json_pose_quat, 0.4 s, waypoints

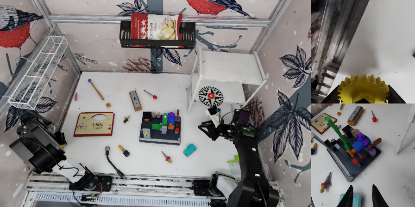R 257 -235 171, 45 68 -58, 70 -67 -25, 27. L 173 514 37, 1 0 -100, 47 -88 1, 63. Camera -108 -19 932, 54 2 -84, 4 -100 0
{"right": {"position": [0.257, -0.235, 0.171], "rotation": [0.278, -0.839, -0.295, -0.363], "gripper": 0.027}, "left": {"position": [0.173, 0.514, 0.037], "rotation": [0.003, 0.970, 0.243, 0.004], "gripper": 0.063}}

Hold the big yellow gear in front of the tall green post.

{"right": {"position": [0.229, -0.151, 0.175], "rotation": [0.099, -0.795, -0.423, -0.424], "gripper": 0.028}, "left": {"position": [0.192, 0.394, 0.104], "rotation": [0.061, 0.961, 0.267, -0.025], "gripper": 0.022}}
